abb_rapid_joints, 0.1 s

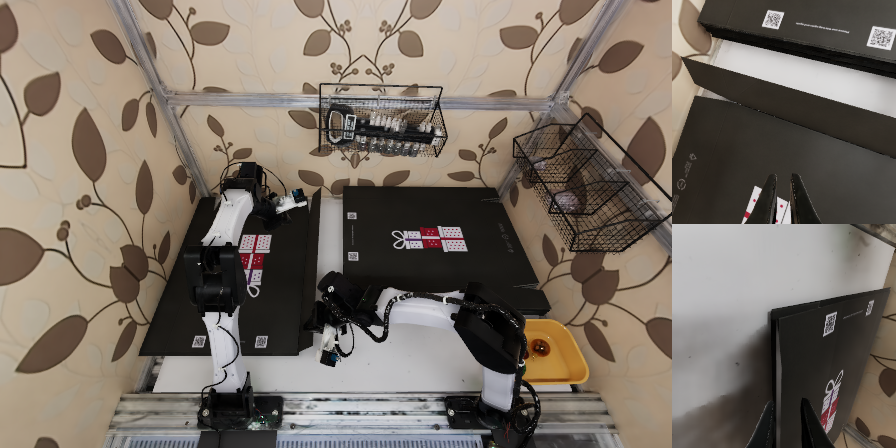R joints 59 112 70 -12 -21 -114, 192 140 68, -2 67 -74, -1 74 67, 16. L joints -1 123 115 -60 29 69, 495 220 164, 32 -48 -81, -93 -31 -19, 9. Camera -123 79 885, 64 -1 -77, -1 -100 1
T_ROB_R: MoveAbsJ [59.5,112.2,70.4,-12.0,-20.9,-114.1], vmax, fine, tool0;
T_ROB_R: g_MoveTo 15.9;
T_ROB_L: MoveAbsJ [-0.5,123.1,114.7,-60.3,29.1,69.0], vmax, fine, tool0;
T_ROB_L: g_MoveTo 8.9;

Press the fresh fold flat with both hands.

T_ROB_R: MoveAbsJ [61.4,115.0,77.6,-18.1,-18.3,-111.7], vmax, fine, tool0;
T_ROB_R: g_MoveTo 35.6;
T_ROB_L: MoveAbsJ [-0.5,123.8,113.0,-57.4,29.1,69.0], vmax, fine, tool0;
T_ROB_L: g_MoveTo 8.2;
